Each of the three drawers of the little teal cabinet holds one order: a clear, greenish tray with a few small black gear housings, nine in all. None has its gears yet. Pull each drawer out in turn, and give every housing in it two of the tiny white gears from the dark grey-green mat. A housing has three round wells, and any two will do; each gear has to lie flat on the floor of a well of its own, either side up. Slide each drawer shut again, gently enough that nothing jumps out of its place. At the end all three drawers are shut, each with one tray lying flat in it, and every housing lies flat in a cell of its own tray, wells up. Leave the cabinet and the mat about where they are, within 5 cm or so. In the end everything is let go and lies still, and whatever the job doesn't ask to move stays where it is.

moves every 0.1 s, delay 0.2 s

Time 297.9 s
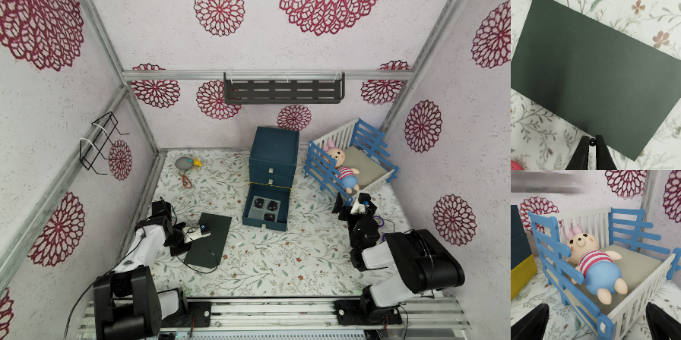C550 R589684374514504599599500486094 L438709338529593524528516405006

L534452559509505498494
L539451559509504497494
L547453555508504496494
L552455552507504495494
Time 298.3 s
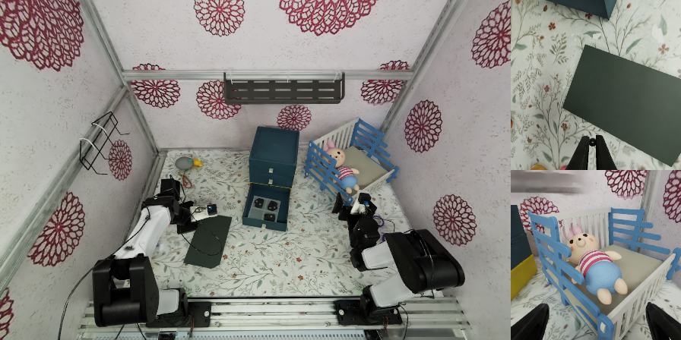C550 R589684374514504599599500486094 L446695355532590531519526405006

L560460545505504495494
L565463540504504495494
L570475530501505495494
L572485523499504496494
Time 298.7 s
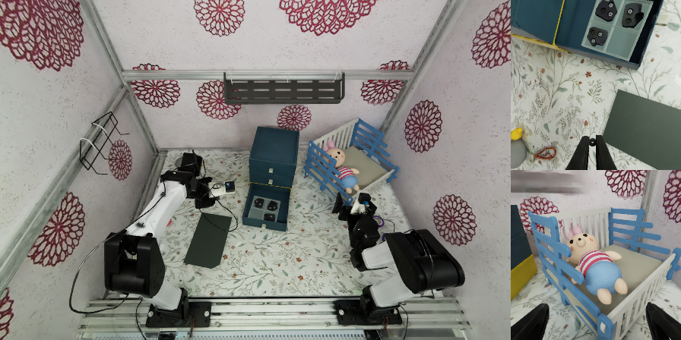C550 R589684374514504599599500486094 L464682371539586533511532406006

L571505510495504498494
L570519501492503500494
L563535492489503503494
L557544488487502505494
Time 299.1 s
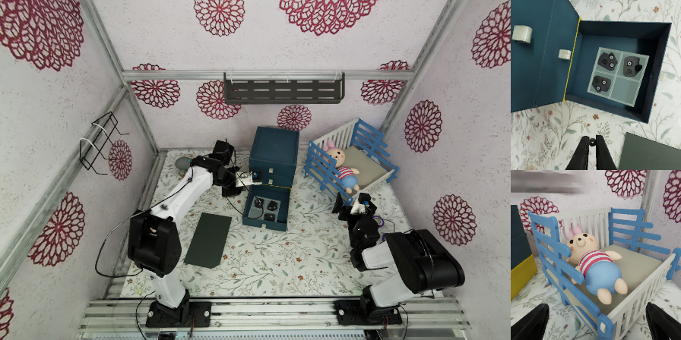C550 R589684374514504599599500486094 L489679376546585526501528404006

L542549489488500506494
L530551492489498507494
L515545498492497507494
L507540504494497507494
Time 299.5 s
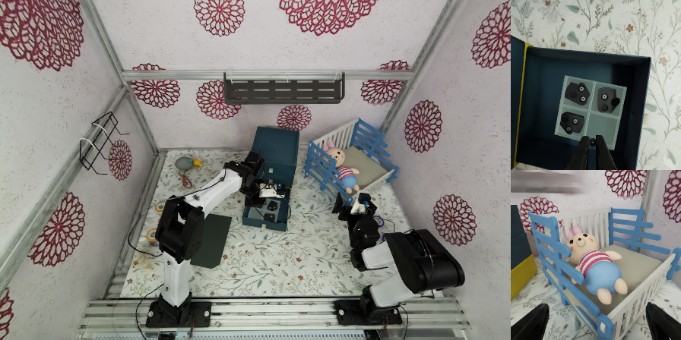C550 R589684374514504599599500486094 L507696369542590507493511401006

L502529508497497505494
L502520508499497504494
L502510508501497502494
L503504508502498501494
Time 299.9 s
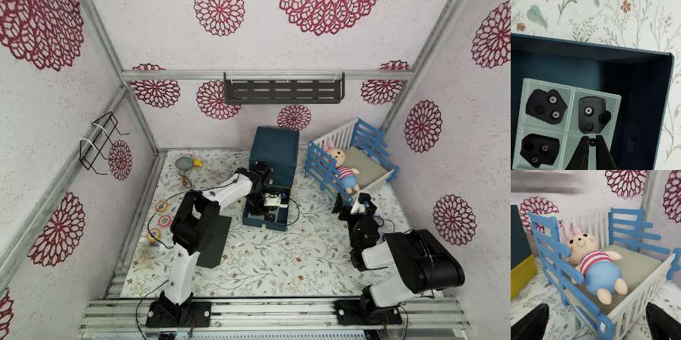C550 R589684374514504599599500486094 L508710367536593496493499400006

L503502509503498501494
L504502508503498501494
L504502508503498501494
L504502508503498501494
L503503508503499501494
L504503508503499501494
L504503508503499501494
L504503508503499501494
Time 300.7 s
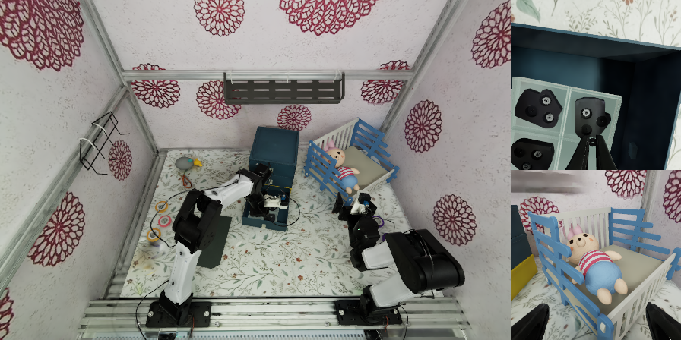C550 R589684374514504599599500486094 L508712366534594495494497400006

L504505507502499501494
L504506507
L504506507502499502494
L504505507502499502494
